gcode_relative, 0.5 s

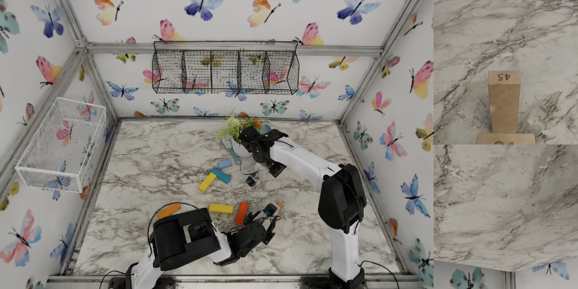R 399 -152 133, 36 -45 -82, 78 62 1, 55. L 217 -122 73, 67 -68 -31, -71 -70 0, 24. Camera -101 85 885, 62 -2 -79, -1 -100 2

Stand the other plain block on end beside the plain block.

T1 G91 G1 X0.0 Y0.0 Z0.0 A0.0 B0.0 C0.0 S55.6
T2 G91 G1 X6.4 Y-4.3 Z-17.1 A-0.6 B0.2 C0.3 S0.0
